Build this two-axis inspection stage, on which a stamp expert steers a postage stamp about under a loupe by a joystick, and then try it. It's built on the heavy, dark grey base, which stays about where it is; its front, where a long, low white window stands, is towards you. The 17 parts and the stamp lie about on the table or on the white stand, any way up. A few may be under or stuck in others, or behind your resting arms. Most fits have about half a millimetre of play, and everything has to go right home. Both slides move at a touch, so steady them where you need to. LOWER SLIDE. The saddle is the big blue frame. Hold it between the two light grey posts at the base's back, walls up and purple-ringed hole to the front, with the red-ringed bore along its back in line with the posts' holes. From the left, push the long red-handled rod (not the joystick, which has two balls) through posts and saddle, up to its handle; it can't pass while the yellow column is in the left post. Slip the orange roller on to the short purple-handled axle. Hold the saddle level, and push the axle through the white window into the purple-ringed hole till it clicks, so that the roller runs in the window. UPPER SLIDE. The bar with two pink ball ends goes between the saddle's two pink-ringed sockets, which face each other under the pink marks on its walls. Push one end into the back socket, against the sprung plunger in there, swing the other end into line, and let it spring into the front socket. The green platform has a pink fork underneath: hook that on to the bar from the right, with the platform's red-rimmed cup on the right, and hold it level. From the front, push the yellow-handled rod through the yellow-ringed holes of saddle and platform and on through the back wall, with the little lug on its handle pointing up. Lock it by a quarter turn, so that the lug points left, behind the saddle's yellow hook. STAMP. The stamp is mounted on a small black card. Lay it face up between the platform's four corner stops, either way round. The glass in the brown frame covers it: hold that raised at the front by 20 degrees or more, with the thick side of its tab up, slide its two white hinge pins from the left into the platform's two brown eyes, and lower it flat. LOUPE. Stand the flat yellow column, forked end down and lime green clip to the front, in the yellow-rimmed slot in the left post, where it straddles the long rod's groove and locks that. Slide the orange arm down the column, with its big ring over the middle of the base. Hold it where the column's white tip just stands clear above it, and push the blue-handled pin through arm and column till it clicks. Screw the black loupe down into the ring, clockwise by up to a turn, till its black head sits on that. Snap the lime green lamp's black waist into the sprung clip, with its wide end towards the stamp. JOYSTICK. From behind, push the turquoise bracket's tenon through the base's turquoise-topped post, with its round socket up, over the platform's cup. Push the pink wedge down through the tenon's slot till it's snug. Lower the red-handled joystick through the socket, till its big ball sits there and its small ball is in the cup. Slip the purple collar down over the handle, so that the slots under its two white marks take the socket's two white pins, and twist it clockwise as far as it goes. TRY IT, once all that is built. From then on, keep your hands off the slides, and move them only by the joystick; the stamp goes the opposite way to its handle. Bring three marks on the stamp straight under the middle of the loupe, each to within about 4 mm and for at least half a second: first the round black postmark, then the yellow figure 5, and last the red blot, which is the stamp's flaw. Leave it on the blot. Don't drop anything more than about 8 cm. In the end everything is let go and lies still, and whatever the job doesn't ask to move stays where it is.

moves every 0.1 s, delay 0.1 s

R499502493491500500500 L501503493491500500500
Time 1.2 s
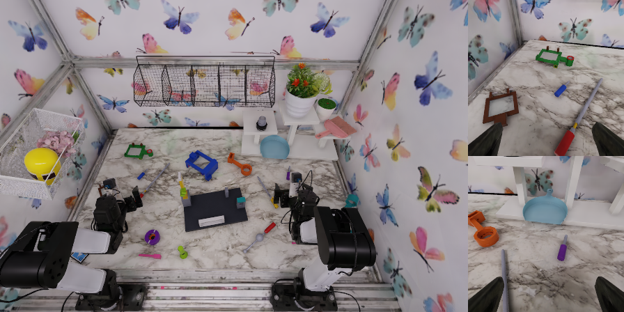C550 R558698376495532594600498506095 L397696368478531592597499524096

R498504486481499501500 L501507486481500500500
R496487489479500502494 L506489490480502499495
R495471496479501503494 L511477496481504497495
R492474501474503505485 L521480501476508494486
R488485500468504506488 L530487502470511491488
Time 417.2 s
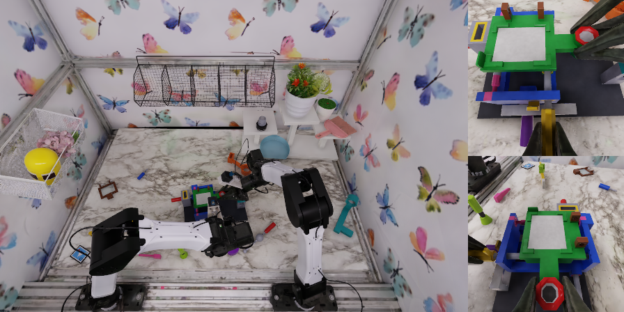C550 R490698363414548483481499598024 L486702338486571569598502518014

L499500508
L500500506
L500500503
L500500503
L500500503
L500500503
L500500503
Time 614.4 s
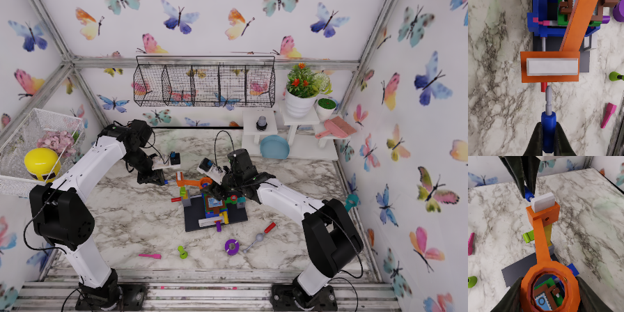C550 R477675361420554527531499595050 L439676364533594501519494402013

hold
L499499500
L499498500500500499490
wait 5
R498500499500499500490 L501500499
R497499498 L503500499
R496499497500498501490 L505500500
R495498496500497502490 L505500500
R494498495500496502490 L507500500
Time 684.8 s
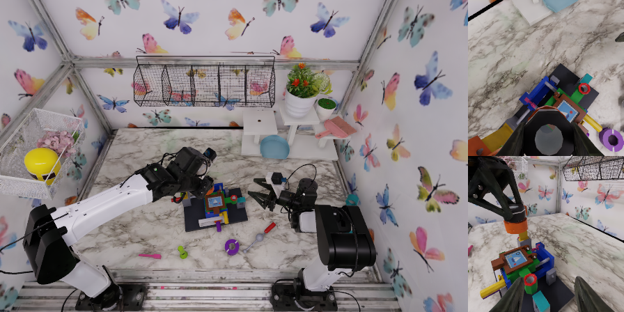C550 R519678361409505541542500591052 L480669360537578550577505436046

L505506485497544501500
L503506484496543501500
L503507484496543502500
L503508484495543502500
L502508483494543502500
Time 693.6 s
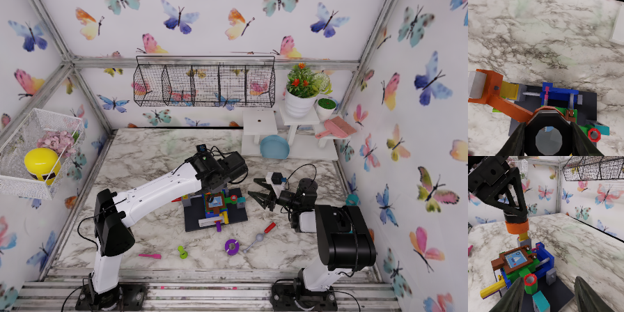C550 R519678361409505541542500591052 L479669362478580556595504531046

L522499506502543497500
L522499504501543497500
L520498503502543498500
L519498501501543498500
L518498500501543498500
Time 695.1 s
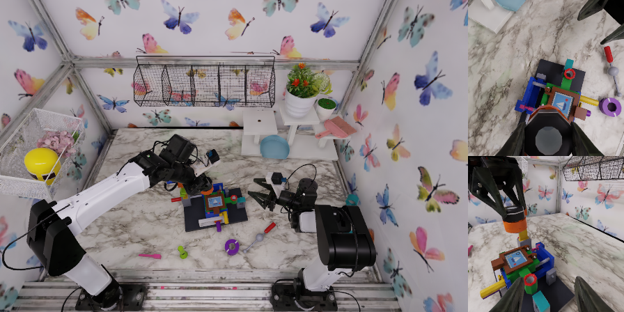C550 R519678361409505542542500591052 L480669359551581529545504411046

L500508488495538501500
L499508489495535501500
L499508490495530501500
L498508492495525500500
L498508492495523500500
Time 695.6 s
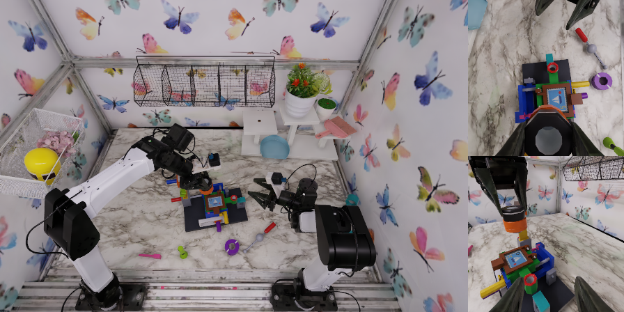C550 R519678361409505542542500591052 L480669359556582507508504400046

L497508493496522501500
L496508494496522501500
L495508494496522501500
L500500500500500500500
L500500500500500500500
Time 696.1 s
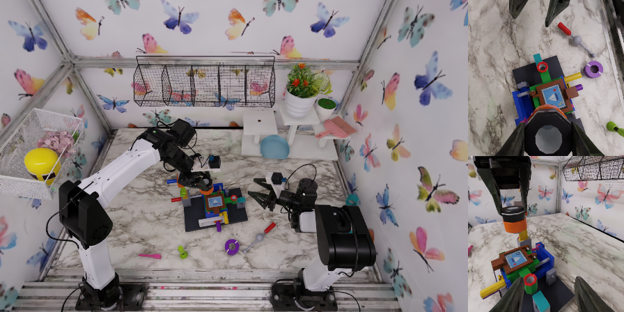C550 R519678361409505542542500591052 L480669359555583495487502401047

hold
L499501502
hold
hold
L499501501499500500517
L499501501499500500517
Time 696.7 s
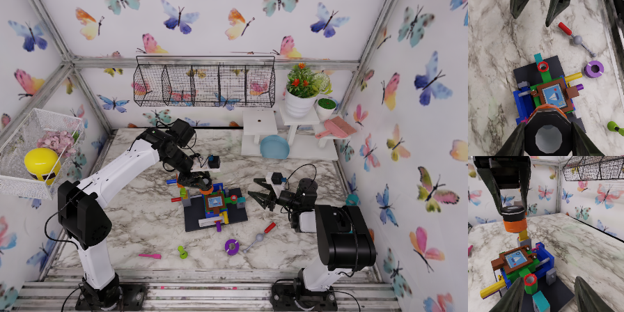C550 R519678361409505542542500591052 L479669359555583496488503401050

L500501501499500500511
L502500502
L503500502
L502502502
L502504501
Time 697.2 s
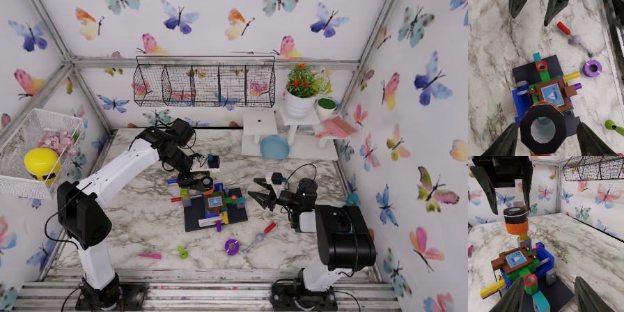C550 R519678361409505542542500591052 L479668359555584496488503401063

L501504501
L501504501
L501503501
L502503501
hold
hold
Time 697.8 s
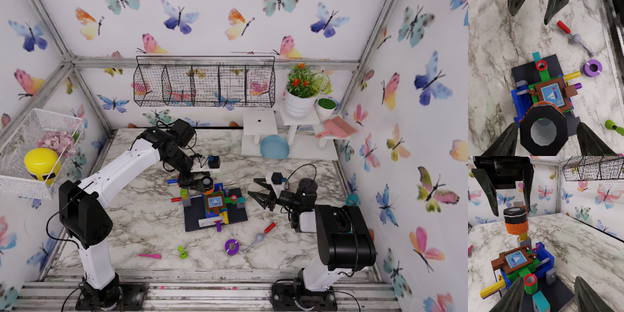C550 R519678361409505542542500591052 L479670359554584495488502401063

hold
hold
hold
L492493495498500501500
L483486491496501502500
L484480496498500501500
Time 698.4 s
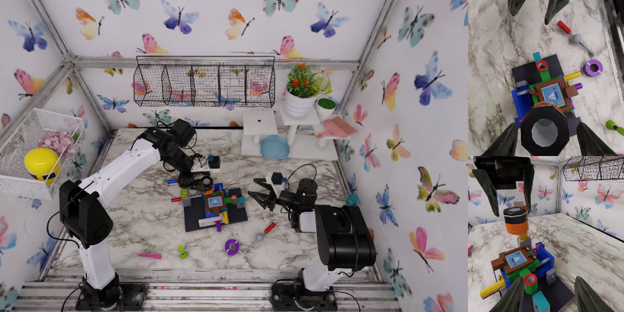C550 R519678361409505542542500591052 L479669359554584495488502401063

L486478503501499499500
L491486501
L495493498
L496497496
L497497496
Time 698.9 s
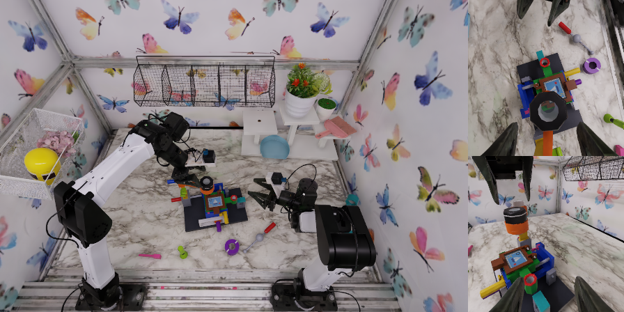C550 R519678361409505542542500591052 L476664360555584496488503401063

L497497497
L497496497
L498496497
L498496498
L499497499
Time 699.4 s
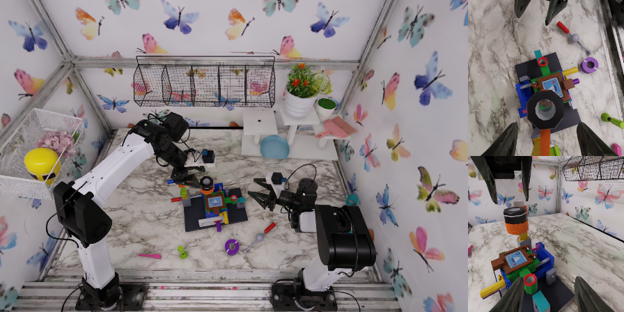C550 R519678361409505542542500591052 L475664359554584495488502401063

L499497500
L499498500
L500498500
L500498500
hold
L500498500
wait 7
L494499486500501505496
L487499472498503510500
L484501467498503513500
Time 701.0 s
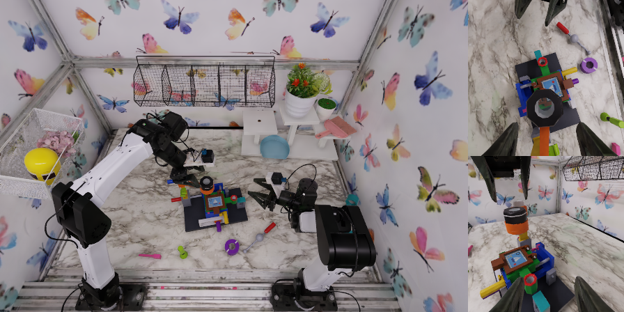C550 R519678361409505542542500591052 L474662359554584496488503401062

L481504460497504515493
L481506456497505516493
L479506454498506517500
L483507466498505514500
L482509466501506513493
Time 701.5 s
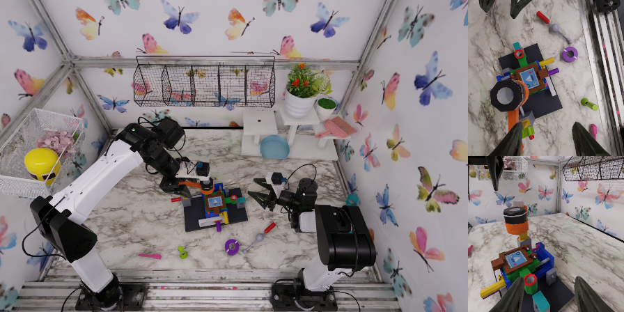C550 R519678361409505542542500591052 L469658344545589494482502402054

L480513464503507514493
L483514467504507513500
L486523474506507510495
L488536481508506508500
L491540487506505507500
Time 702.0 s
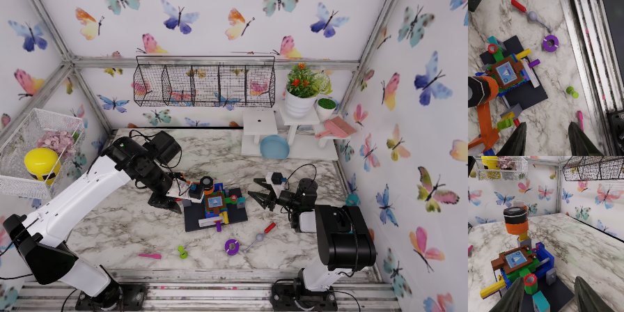C550 R519678361409505542542500591052 L464659330536593495473505404045

L496540492506504505500
L499540496505503503500
L497547493503503503500
L498536496502503503500
L497534495503503503500
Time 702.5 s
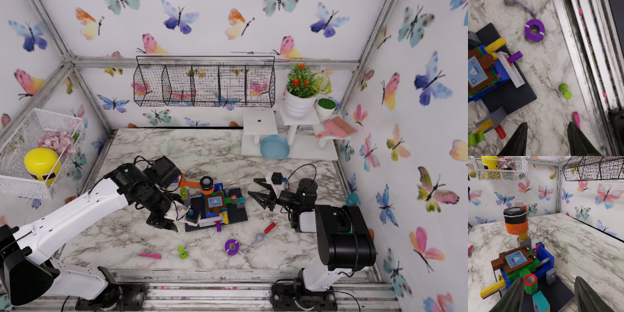C550 R519678361409505542542500591052 L460674324532595495468506406044

L495533494503502503500
L491536490502502504500
L491533492501502505500
L495524497502501504500
L496521496501501505500
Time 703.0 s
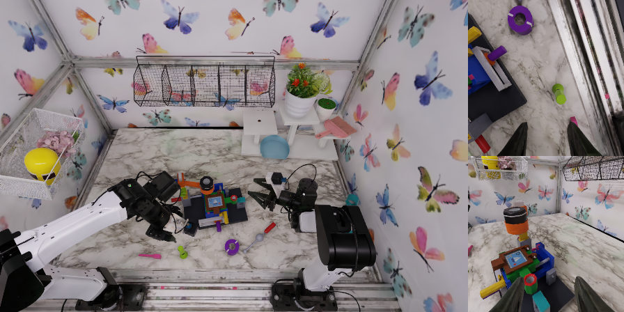C550 R519678361409505542542500591052 L458685320531595494466506406044

L495519495499501506500
L493519493498501506500
L492519493498500507500
L491519493497500507500
L492518493497500507500
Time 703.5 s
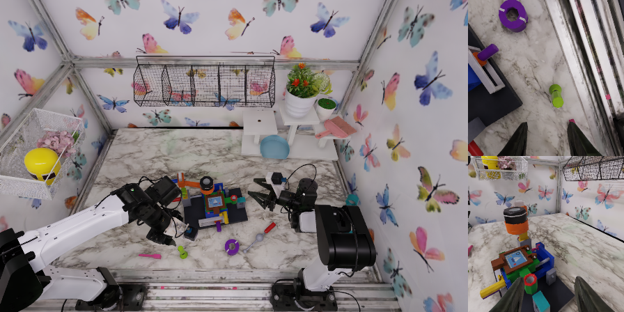C550 R519678361409505542542500591052 L457688318530595494464505407044

L492518493497500507500
L492518493497500507500
L493516494498500507500
L494514495498500506500
L494513496499499506500
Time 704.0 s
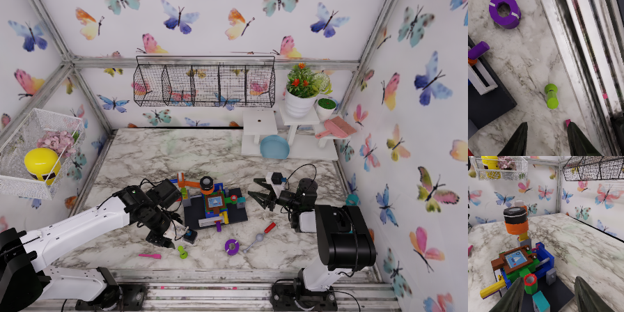C550 R519678361409505542542500591052 L456690317528596492464503407044

L494513497498499506500
L494513497498499506500
L494512497499499506500
L494511497499499505500
L496508498499499504500
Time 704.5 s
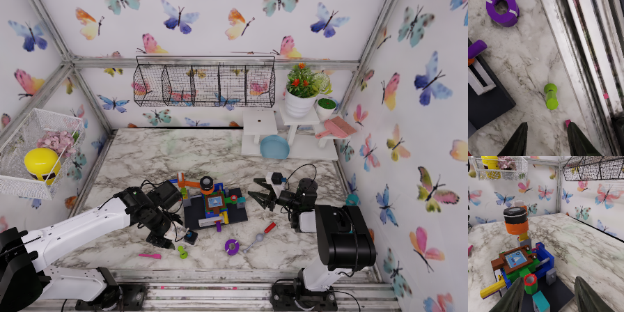C550 R519678361409505542542500591052 L456692316526596492464502407044

L498505500
L500502501
hold
hold
hold
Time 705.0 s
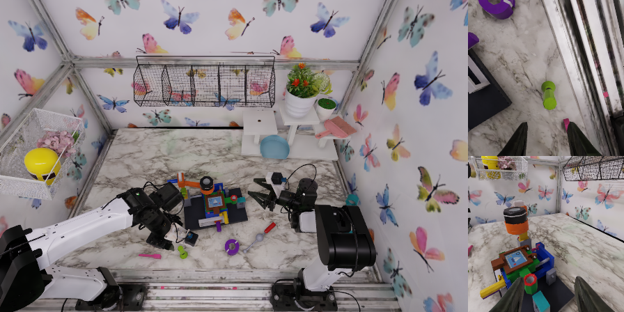C550 R519678361409505542542500591052 L455693316524597492464501407044

L506505502501501498500
L512511505503501496500
L508514500501500498500
L502514496499500501500
L506513500501500499500
L511513505503500497500
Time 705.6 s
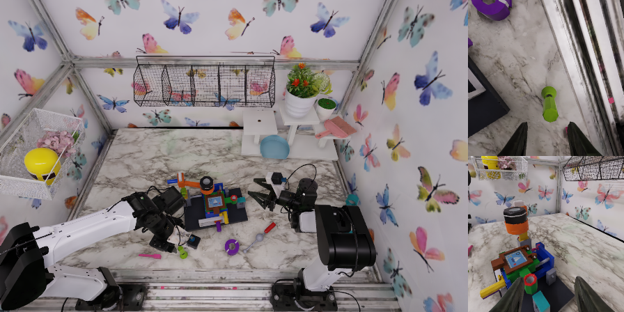C550 R519678361409505542542500591052 L457698316524597492464501407044

L511510506503499496500
L510510506503499497500
L508510504502499497500
L506510502
L503509500500500500500
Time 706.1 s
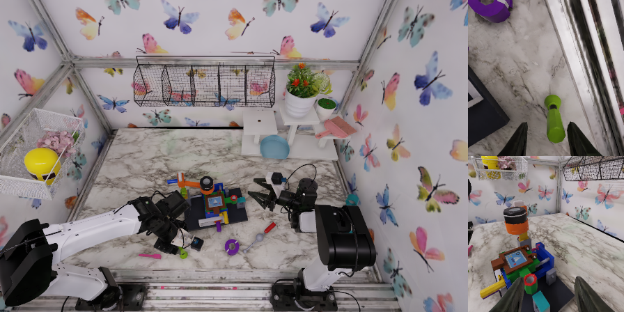C550 R519678361409505542542500591052 L459702316526596493464503407044

L501506499499500500500
L499507497499500501500
L497507496498500502500
L497507495498500502500
L498505497
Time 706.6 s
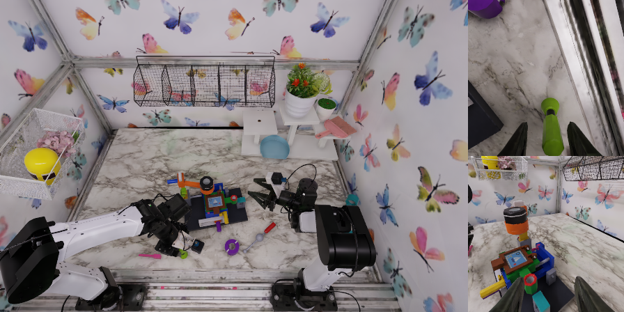C550 R519678361409505542542500591052 L459706315524597492464501407044

L499503498
hold
hold
hold
L500501500500500500460
L500501500500500500460
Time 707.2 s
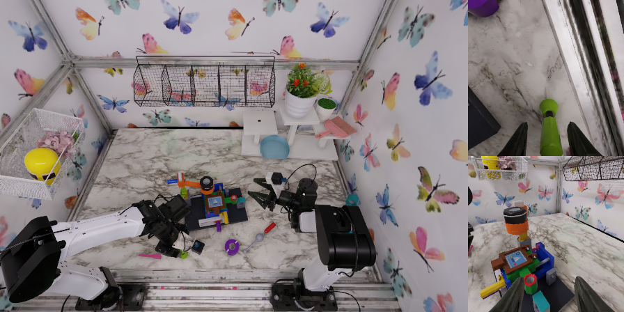C550 R519678361409505542542500591052 L459706315524597492464501407033

L500500500500500500478
L499500500499500500483
L499500500499500500483
L500500500500500500483
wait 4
R490511500494501495500 L493492494497500504490
R480522499488502490500 L486483488494500507490
R466521490487498484500 L495464492494496502490
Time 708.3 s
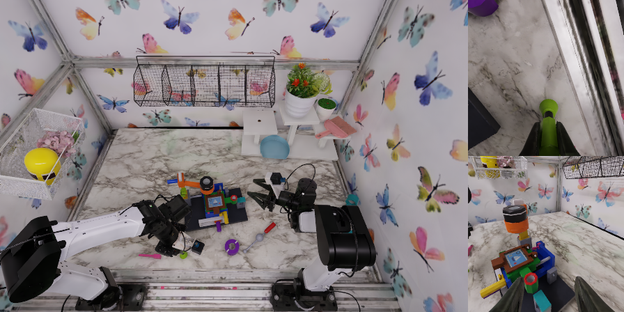C550 R517680361409508541542503591052 L458706314523597490464499407018

R460515482490495480500 L510446500497493494490
R461507472494492479500 L528444518499483479490
R464505466495491480500 L538449530499474468490
R473497470498491486500 L533462535495470465490
R479488476501492493500 L531466538494470464490
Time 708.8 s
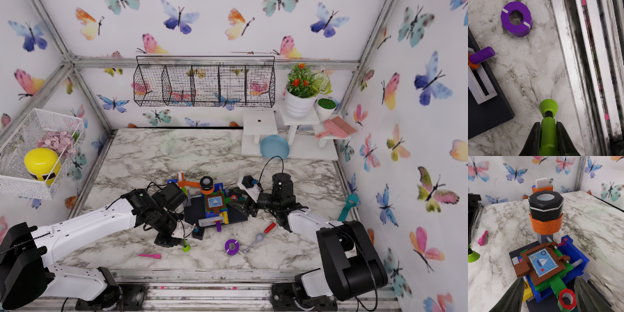C550 R500681352409530529531502595052 L463692319537593492480499402018

R489489488502495497500 L525466537494472463490
R495492494502497499500 L521461537494474462490
R499494499 L515453538495476460490
R499493500 L511447539496478459490
R499492500 L504441536497481458490
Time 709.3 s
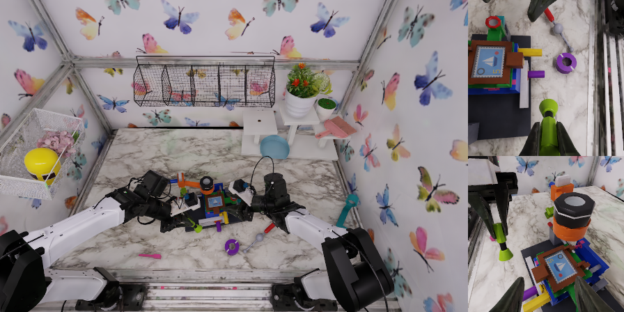C550 R496680347409534524526502597052 L467686333569572505519488402018

R499491501 L498437533498484457490
R499492501 L489432528501488457490
R499494500 L481429524504491458490
R500496499 L477444518510495464490
R500498499 L475461513514497471490
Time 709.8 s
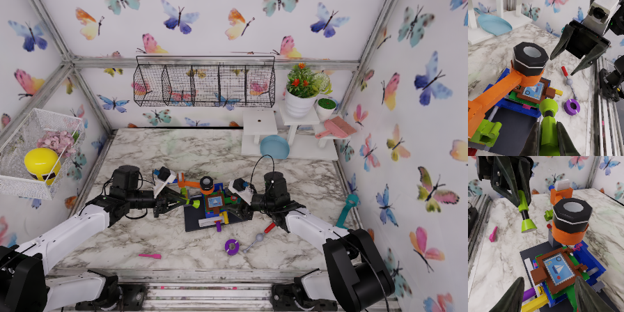C550 R496679348409534524526500597052 L460673346590536524536467413018

L483497508514499483490
L490523506514499492490
L496533509507500497490
L495529512502500499490
L497505514506501499490
